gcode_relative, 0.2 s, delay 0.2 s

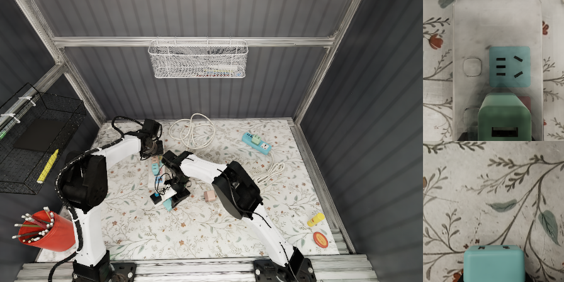R 249 107 20, -36 40 -84, 74 67 -1, 39. L 494 212 50, 45 9 -89, 16 -99 -2, 44. Camera -52 -61 793, 63 -1 -77, -2 -100 0

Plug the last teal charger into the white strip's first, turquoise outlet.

T1 G91 G1 X8.4 Y-2.9 Z23.3 A2.8 B1.4 C-1.3 S25.7
T2 G91 G1 X-1.5 Y-0.6 Z21.4 A0.1 B0.3 C0.0 S62.2
